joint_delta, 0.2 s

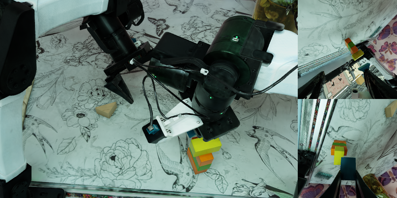R joints 67 85 80 -81 11 -52, 132 -76 188, 19 -1 -98, 87 47 16, 29. L joints -30 114 93 -82 46 -28, 229 35 152, -49 -55 -67, 22 -83 52, 93. Camera -158 12 701, 55 3 -83, 6 -100 1

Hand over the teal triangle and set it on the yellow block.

R474492488485447520471 L494517512514464542501
